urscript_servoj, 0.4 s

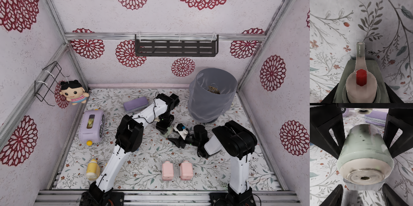R joints 24 119 33 60 -35 -14, 339 -44 24, 44 83 -35, 88 -47 0, 62. L joints -38 141 129 -78 6 -100, 364 -2 52, -5 -7 -100, 88 -48 -1, 57. Camera -131 59 879, 65 0 -76, 0 -100 0
servoj([0.4256, 2.0700, 0.5752, 1.0533, -0.6068, -0.2426]) # right
rq_move(79) # right
servoj([-0.6700, 2.4682, 2.2506, -1.3622, 0.0979, -1.7458]) # left
rq_move(94) # left

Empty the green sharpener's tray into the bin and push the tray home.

servoj([0.4374, 2.0959, 0.6015, 1.0480, -0.5899, -0.2325]) # right
rq_move(80) # right
servoj([-0.6687, 2.4683, 2.2120, -1.3252, 0.0978, -1.7446]) # left
rq_move(124) # left
